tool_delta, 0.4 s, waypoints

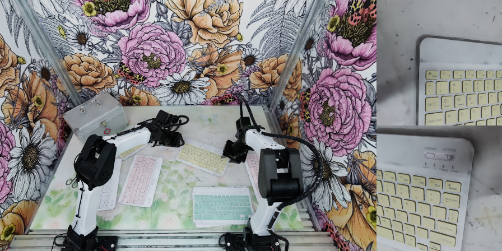R 178 812 491, -31 94 13, 87 34 -36, 39. L -48 811 578, 51 81 29, 84 -40 -37, 41. Camera 877, 0 76 65, 100 0 0

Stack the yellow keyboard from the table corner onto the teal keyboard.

R496506504499498503501 L504498506500501500499
